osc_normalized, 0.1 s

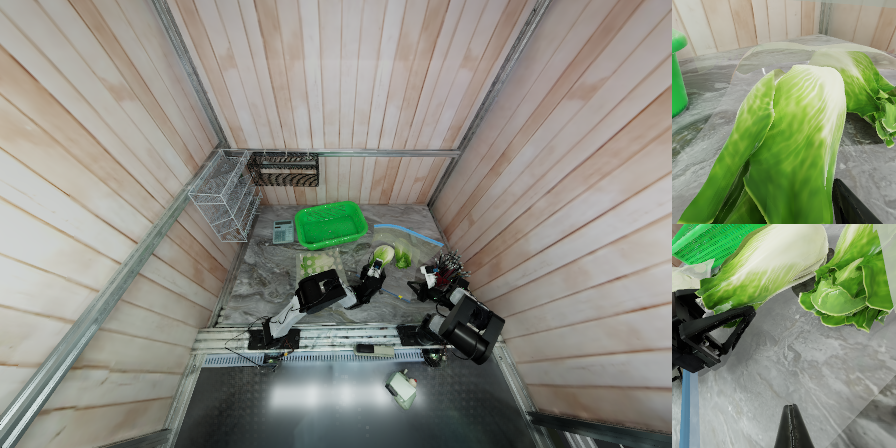R 198 -286 51, 62 63 -47, 41 -77 -49, 0. L 290 -147 42, 86 -46 -24, -48 -88 -3, 64. Camera -128 64 886, 63 -2 -77, -2 -100 0

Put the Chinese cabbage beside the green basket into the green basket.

[0.000, 0.000, 0.000, 0.000, 0.000, 0.000, 1.00, -0.001, 0.000, -0.004, 0.004, -0.005, 0.001, -0.24]
